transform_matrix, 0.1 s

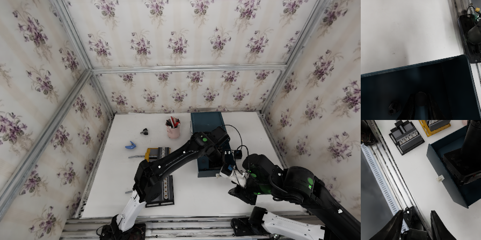R 93 -165 273, 26 43 -86, 86 -51 1, 39. L 232 -175 174, -8 -53 -85, -99 17 -1, 15. Camera -114 34 904, 66 -2 -75, -5 -100 -2
right matrix: 0.433 0.862 0.263 0.093 0.747 -0.506 0.432 -0.165 0.505 0.010 -0.863 0.273; gripper: 0.039
left matrix: -0.151 -0.985 -0.082 0.232 -0.833 0.171 -0.526 -0.175 0.533 -0.011 -0.846 0.174; gripper: 0.015

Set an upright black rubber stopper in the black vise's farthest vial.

right matrix: 0.433 0.862 0.263 0.093 0.746 -0.506 0.432 -0.165 0.506 0.010 -0.863 0.273; gripper: 0.040
left matrix: -0.150 -0.985 -0.084 0.232 -0.834 0.171 -0.524 -0.175 0.530 -0.008 -0.848 0.188; gripper: 0.000
